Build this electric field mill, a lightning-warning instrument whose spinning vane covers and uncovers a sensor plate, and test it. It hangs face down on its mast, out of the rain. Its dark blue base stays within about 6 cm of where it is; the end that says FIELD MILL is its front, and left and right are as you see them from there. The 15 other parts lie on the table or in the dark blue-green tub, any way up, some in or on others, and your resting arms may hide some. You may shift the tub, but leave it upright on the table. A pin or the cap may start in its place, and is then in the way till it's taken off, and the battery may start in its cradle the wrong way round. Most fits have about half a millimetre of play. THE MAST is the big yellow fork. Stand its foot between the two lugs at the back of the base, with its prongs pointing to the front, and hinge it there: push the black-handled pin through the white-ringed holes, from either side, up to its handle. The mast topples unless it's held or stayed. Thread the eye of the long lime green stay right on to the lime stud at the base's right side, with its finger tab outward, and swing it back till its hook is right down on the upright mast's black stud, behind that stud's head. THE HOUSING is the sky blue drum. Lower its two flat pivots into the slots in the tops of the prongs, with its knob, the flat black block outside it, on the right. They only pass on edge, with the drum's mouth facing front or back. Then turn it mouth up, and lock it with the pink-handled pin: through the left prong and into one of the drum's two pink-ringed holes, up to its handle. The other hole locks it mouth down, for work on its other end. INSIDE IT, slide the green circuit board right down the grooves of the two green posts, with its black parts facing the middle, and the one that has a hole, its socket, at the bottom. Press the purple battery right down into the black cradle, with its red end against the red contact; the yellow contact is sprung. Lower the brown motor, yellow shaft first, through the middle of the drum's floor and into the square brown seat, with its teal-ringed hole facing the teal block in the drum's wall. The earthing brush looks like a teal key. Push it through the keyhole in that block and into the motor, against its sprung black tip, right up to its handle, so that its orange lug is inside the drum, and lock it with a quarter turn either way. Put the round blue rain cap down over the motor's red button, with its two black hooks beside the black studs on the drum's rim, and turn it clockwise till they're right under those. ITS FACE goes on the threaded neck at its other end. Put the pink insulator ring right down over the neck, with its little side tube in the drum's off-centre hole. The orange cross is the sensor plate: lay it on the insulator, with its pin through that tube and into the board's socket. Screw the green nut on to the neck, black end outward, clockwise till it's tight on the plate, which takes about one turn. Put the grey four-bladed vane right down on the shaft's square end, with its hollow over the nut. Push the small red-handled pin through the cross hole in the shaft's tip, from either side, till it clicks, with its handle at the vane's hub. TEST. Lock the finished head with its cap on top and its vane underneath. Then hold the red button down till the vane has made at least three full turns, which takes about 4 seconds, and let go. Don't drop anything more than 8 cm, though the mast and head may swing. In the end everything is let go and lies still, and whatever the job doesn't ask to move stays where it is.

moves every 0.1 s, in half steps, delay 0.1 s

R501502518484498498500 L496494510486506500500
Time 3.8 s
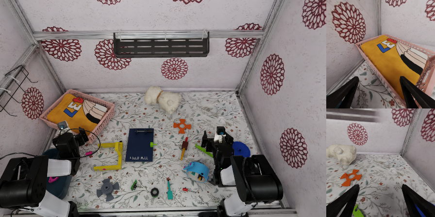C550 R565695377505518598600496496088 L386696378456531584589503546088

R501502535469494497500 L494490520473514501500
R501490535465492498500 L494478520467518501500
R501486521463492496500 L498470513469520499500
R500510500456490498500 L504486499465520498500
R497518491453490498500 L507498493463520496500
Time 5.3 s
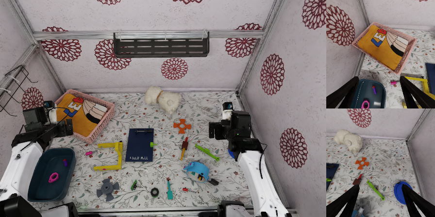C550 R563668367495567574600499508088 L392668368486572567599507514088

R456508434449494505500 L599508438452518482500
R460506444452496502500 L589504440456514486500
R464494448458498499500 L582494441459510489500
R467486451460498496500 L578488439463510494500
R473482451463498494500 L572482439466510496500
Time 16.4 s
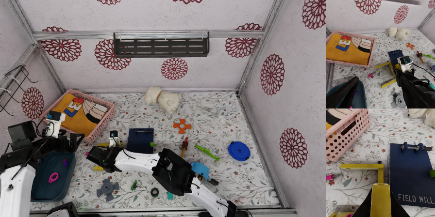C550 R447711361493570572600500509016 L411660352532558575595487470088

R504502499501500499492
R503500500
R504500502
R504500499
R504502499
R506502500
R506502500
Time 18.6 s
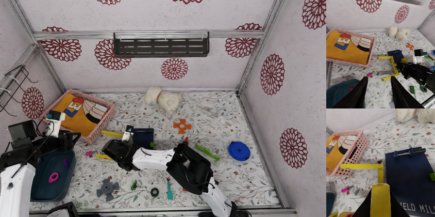C550 R455702367477557579592539499016 L412661352534560573594480472044

R501366518522506587490 L554508493467502457494
R507362516522506587490 L555508488464502454500
R515360510524504588490 L555508486461500454500
R521358505525502587490 L555506486459500454500
R530358499526500588490 L557506484457498455500
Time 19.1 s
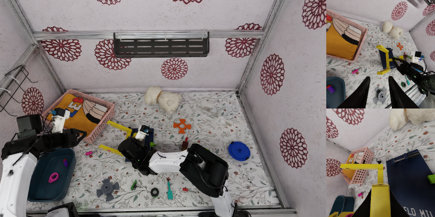C550 R465695368466542584575566498016 L420663353548564560586454480039

R534354495528500587490 L556504483456498454500
R538354491528498587490 L554504481456498457500
R543352484529496585490 L553502480456498459500
R524364488525496573490 L541500482465500470500
R529372484525494570490 L541498482465500470500
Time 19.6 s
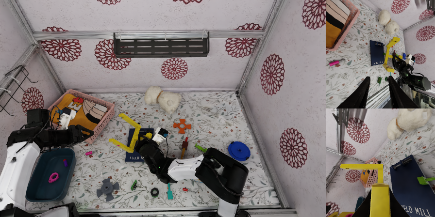C550 R478687366460523589552585502016 L427663353561565546575433495039

R536378477525494567490 L541500482462498470500
R534394478523494558490 L537500484469500474500
R537402478520494553490 L539500482464498474500
R534408478520494550490 L541498482461498471500
R524416479516492543490 L547496483454498469500
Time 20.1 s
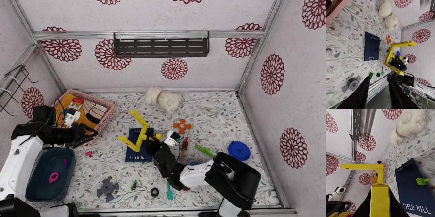C550 R488682362458510590537593507016 L432663352568564537565425509039

R506418489516492537490 L548498481450498468500
R489418494515492533490 L549496478447496468500
R486424494515492530490 L547494477445496469500
R486430494512492527490 L547492474444496471500
R486430494512492527490 L546492475444496471500
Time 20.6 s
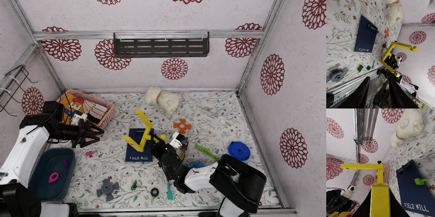C550 R490680361458506591532594509016 L439663352577561522553422532039

R487438495511492523490 L546492475443496472500
R489452497510494519490 L546492475441494473500
R492470500505496511490 L544492477440494475500
R493484501503498506490 L543490475438494476500
R496492501 L542490477437494477500
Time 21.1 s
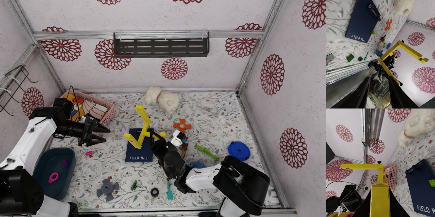C550 R489672361455497589521597514016 L445662352583555508543428555039

R497498503 L542490477437494477500
L543490475437494480500
L542488474435494482500
L542486477434494483500
R500504500 L540486478432494484500
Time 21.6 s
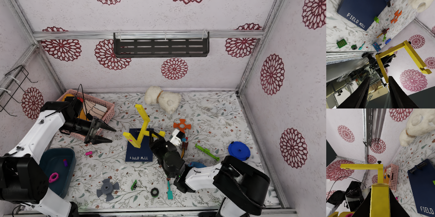C550 R489672361455496589520597514016 L452662351587548495535444575039

R501504501 L539488480432494484500
R501504501 L539490480432494487500
R500504500 L538492488438492487500
L538492497445492489500
L530494496456492492500
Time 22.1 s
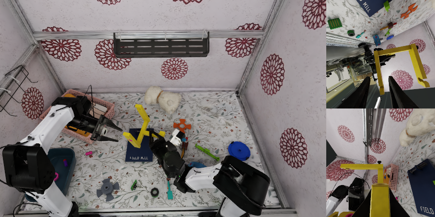C550 R489672361455496589520597514016 L458662352590541485530467589039

L529496489466496494500
R500504500 L526498481472498494500
L526500478477500494500
R500504500 L525502476477500494500
L522504474479502495500
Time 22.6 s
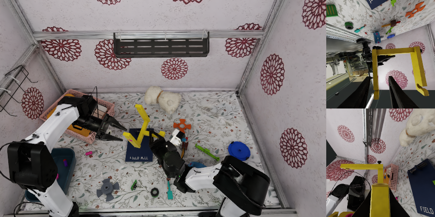C550 R489672361455497589521597514016 L462662352590539482529474592039

L522502471479502495500
L519500471482502495500
L513500473482500495500
L510496476485500495500
L506494477485500495500
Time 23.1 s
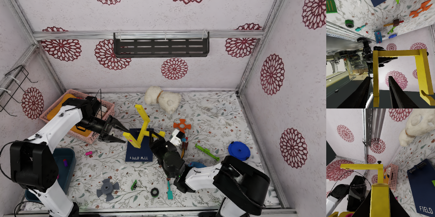C550 R489672361455497589521597514016 L464664351590539481530477593039

L508492476486500494500
L508492476486500494500
L506492475486500494500
L505492479489500497500
L503492486492500497500
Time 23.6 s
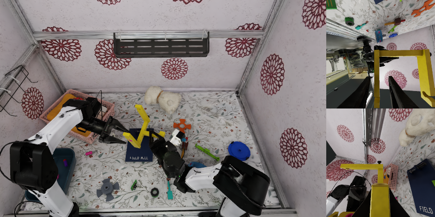C550 R489672361455497589521597514016 L465664349591536479529479593039

L500496492493500498500
L500500494
L500502497
hold
hold
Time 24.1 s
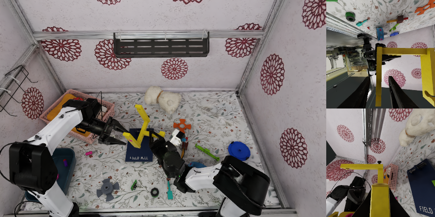C550 R489672361455497589521597514016 L465663348591535478529482594039

hold
L514510497
L526516495501502499500
L533518496
L524508505507500496500
L520502512507498496500
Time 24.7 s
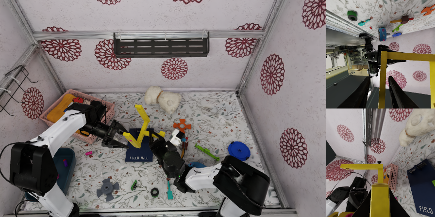C550 R489672361455497589521597514016 L469666345591534475531485594039

L517500512509498497500
L520500509509500497500
L518500507509500497500
L517500506507498499500
L517502503506498497500
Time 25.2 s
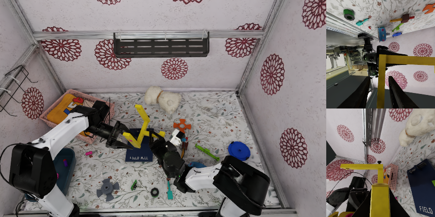C550 R489672361455497589521597514016 L472667345591534476531484594039

L514500503506498497500
L510498507507498499500
L505496511509498497500
L503494511509500497484
L503496509507500499484
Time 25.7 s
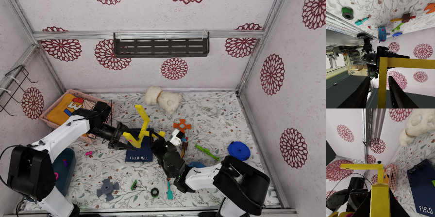C550 R489672361455497589521597514016 L474668345591534476531484594031

L501496507507500499491
L501496507507500499500
L501496507507500499500
L500496506
L500496503503500500477
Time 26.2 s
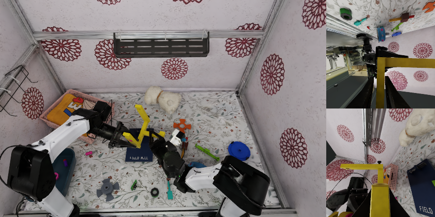C550 R489672361455497589521597514016 L474668346591534477530482594023

L500496503503500500477
L499496501500500500489
L500496500500500500489
L500498500500500500489
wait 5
R500500500
R500500500500500500521
R500500500500500500521
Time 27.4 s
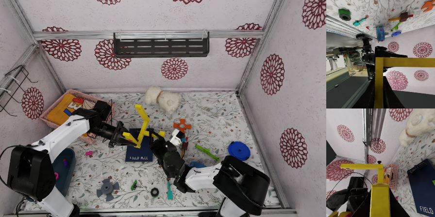C550 R489672361455496589521597514019 L474667346591534477530481593012

R500500500500500500516
R500504500
R500506500
R500506500 L500498503
R500506500
R500506500
R500506500
R500506500
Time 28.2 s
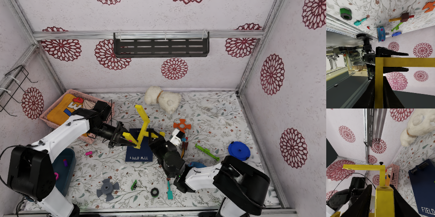C550 R489671361455495589520597515035 L474667345591534477531482594012

R500506500
R500504500
hold
hold
hold
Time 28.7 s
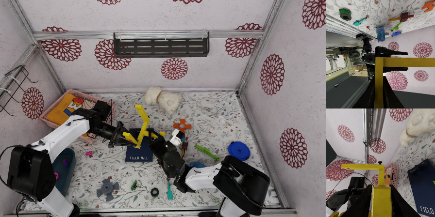C550 R489672361455496589521597514035 L474667346591534477530482593012

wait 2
R512500480
R521500461
R537504437
R543510423499502499500
R544514427497504494500
R564510460494514494514
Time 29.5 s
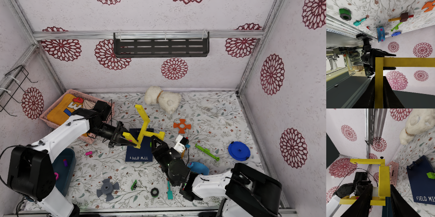C550 R493671349453495588519597515035 L474667346591534477530482593012

R585506490494522494514
R576510504494522494508
R570514530493522490500
R563518551492520486500
R561514558492518486500
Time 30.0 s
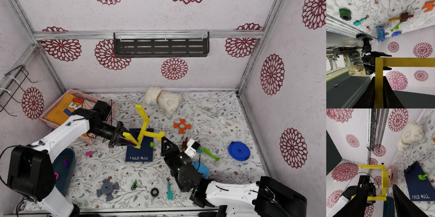C550 R507668351465497594522597512049 L474667346591534477530482593012

R543500562495508480500 L500510506508502506490
R524484566499500473500 L500520508518504513490
R510482557501496475500 L500524511521504513490
R486492552502486468500 L498534516529506519490
R466510549501478458500 L497544520536508523490
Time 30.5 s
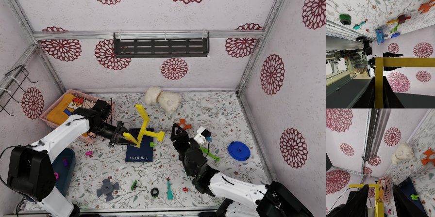C550 R516664364472500596534594510049 L474669347589539478532477592012

R456518556501472452500 L495548527543510528490
R456514556505470451500 L492552532547512532490
R456514556507466452500 L489554538549512534490
R455516554509464452500 L488556539550514535490
R462518556509462452500 L485558542549514536490
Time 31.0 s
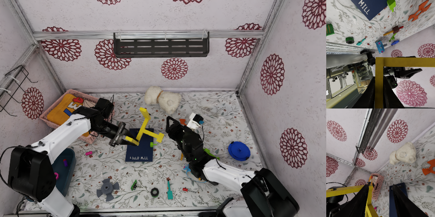C550 R509667377460509591557580517049 L473674350581557485543460581012

R464520554511460454500 L482556545549516539490
R471522556512460455500 L481554549547516538490
R473526556514458456500 L481554552547516538490
R480532555514456459500 L481554552544516538490
R485534553515456461500 L479550553543516539490
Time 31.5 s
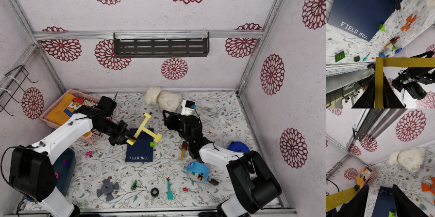C550 R506671390445517582571561535049 L470679355567574496558450564012

R493536551518454464500 L478544555543516539490
R499538551519454465500 L476542556544518541490
R505540548521452466500 L475538557543518542490
R508544545520452469500 L475536560543518542490
R501548530520452472500 L472534563542518543490
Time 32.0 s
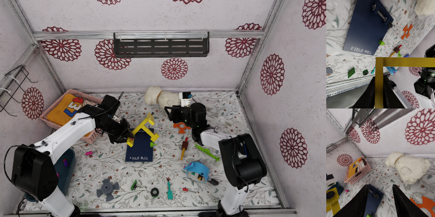C550 R509677404432522570571541557049 L467683361552585508574450545012

R494554517520450475500 L472530563542516543490
R479558498520448478500 L470526564540516545490
R469558488519446482500 L470522564541516546490
R459560475519446485500 L469518566541516546490
R453558468517444486500 L469514566540516548490
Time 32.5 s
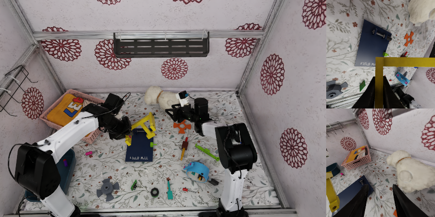C550 R507687406418525551556524579049 L463684368535591522588460526012

R453560462519444490500 L467510567537516547490
R454560458519444493500 L467506567537516547490
R459560454518444496500 L468504564537514547490
R457560450518444499500 L468500562534512547490
R456556445518444502500 L472496563534510545490
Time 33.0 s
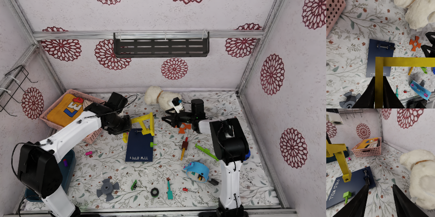C550 R500696402407525528531510595049 L459684374518592535597478509012

R457556441520444506500 L475492566534510545490
R461556448517452509500 L480498560532506539490
R468554458514460509500 L485504556529504533490
R478542468508470509500 L489506546524502525490
R479534476503480506500 L489514538515498519490
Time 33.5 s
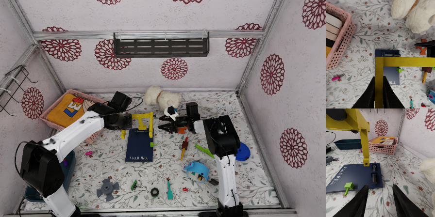C550 R494705396402521507506498600049 L458682380506588546600493499012

R482530478498486504500 L488524528510496516490
R481532480494488503500 L488530522507496513490
R482534481494490503500 L490532521507496513490
R485534484493492504500 L490534518504494513490
R485532484493492504500 L488534517504494513490
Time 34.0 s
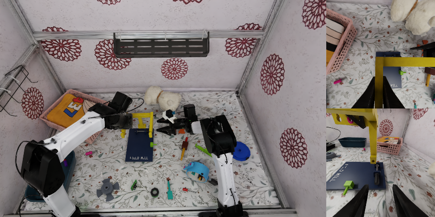C550 R492708394402520503502496600049 L457683380505588548600495498012

R485532484491492503500 L488534517504494513490
R486530483490492501500 L488534517505494511490
R489524486490494501500 L488532517505494511490
R493520487491494503500 L490528518505494511490
R493520487490494501500 L490522518505494511490
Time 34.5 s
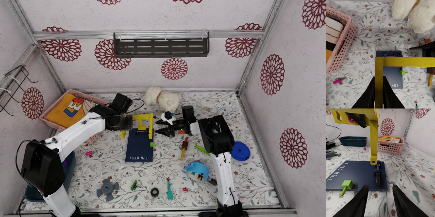C550 R490710393402520502501496600049 L457685380505588547600496498012

R495520489491494503500 L491522520505494511490
R495518489490494501500 L490520515505496511490
R495520486490494501500 L493514510504496507490
R496518487490496501500 L494504506503498506490
R496510490493498501500 L497496506
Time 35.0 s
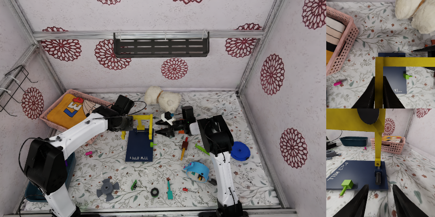C550 R490711393402519500499498600049 L456688382499587549600501500012

R499504493 L500496503
hold
L503496500
L503496500
R503504497 L501496501
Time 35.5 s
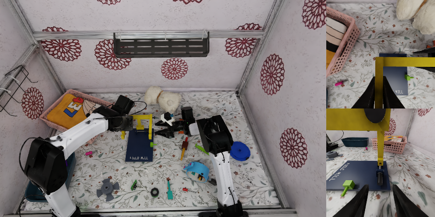C550 R490712392402519499498499600049 L456688382498587549600502501012

R501504499 L501496501
L501496501
hold
hold
hold
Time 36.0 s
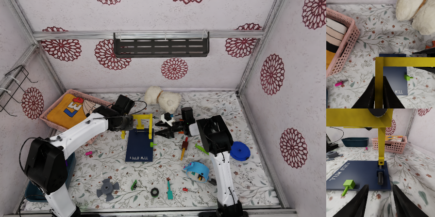C550 R490712392402519499499500600049 L456687383499587550600501500012

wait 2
R489508500
R479514501
R473520501
R477518502
R480512508
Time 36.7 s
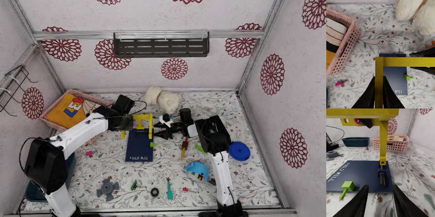C550 R487715390402518497497501600049 L456687383499587549600501500012

R484504512
R483504514
R483504514
R481504512
R481504515
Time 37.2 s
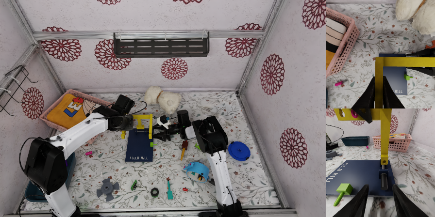C550 R484717390402519497497502600049 L456687383499587549600501500012

R486498517506502500500
R490496518506502500500
R493492518506502500500
R494492517506502500500
R494494514
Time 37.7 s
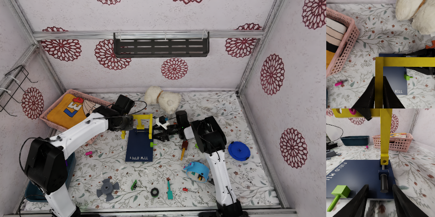C550 R483717390402519497497502600049 L456687383499587549600501500012

R495494513
R497496511
R497498508
R498500504
hold
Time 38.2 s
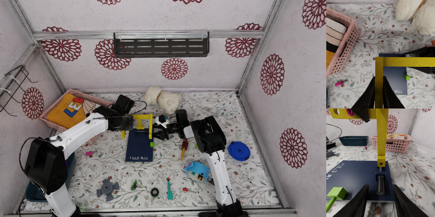C550 R482716392402518498498500600049 L456687383499587549600501500012

hold
hold
R500502497499500499460
R501502499500500500460
R500500497500500500475
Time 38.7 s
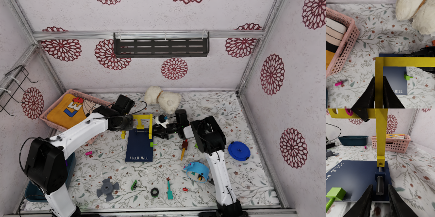C550 R482717392402519498498500600013 L456687383499587549600501500012

R503500497500502500493
R504500496500504500493
R503498494500508500493
R503498494500506500490
R504498496497506500490
